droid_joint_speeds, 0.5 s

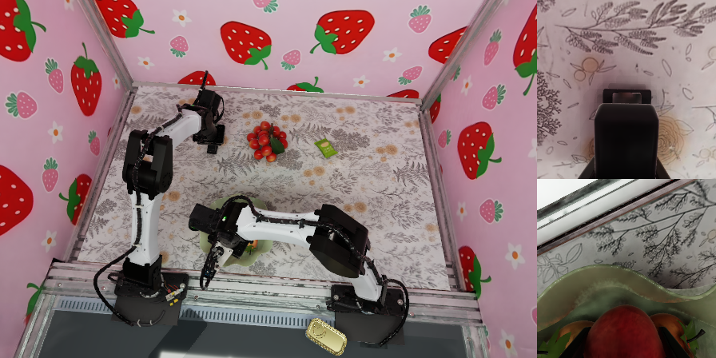R joints 75 117 87 -52 3 -82, 119 97 55, 8 14 -99, 40 90 16, 53. L joints -13 132 101 -41 -4 -10, 501 204 17, 31 -1 -95, -2 -100 0, 35. Camera -137 -30 959, 47 3 -88, 7 -100 1

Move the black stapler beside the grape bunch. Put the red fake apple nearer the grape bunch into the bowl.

[0.00, 0.00, -0.01, 0.00, 0.00, 0.00, 0.49, 0.00, 0.00, 0.00, 0.00, 0.00, 0.00, 0.68]
